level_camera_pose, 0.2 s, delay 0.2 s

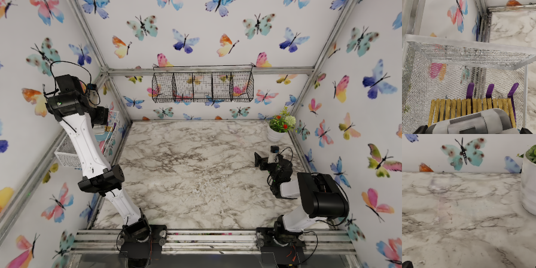R 333 773 511, -11 24 97, 99 3 10, 93. L -443 479 504, -30 76 57, 95 28 13, 69. Camera 881, -1 76 65, 100 2 0
R583693378489524597599503510093 L389620376470576557595528513069

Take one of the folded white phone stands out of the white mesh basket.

L392620376470576557595527514029
